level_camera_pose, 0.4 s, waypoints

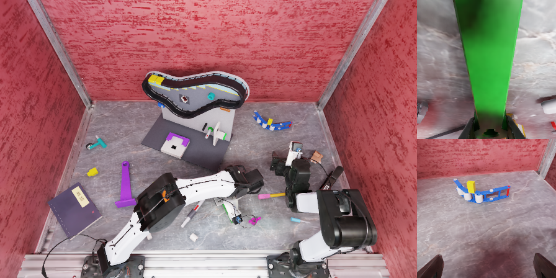R 335 863 523, 8 35 93, 100 1 -9, 91. L 73 923 387, -17 93 34, -90 0 -44, 30. Camera 962, 2 82 57, 100 -3 0
R584716381508535593600501491091 L518731347483593534410500456030

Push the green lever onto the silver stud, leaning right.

L519723346484593534410500456000
